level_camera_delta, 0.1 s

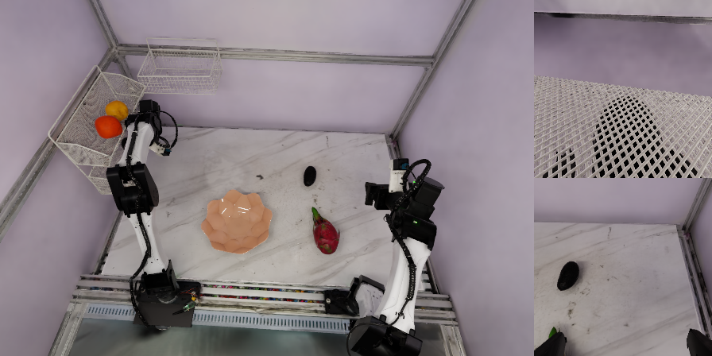R 354 703 450, -2 51 86, 100 0 2, 88. L -499 798 688, -69 69 22, -15 15 -98, 65. Camera 975, 1 83 56, 100 -1 0

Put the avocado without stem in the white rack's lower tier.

R500500500500500500501 L505488498500500505501
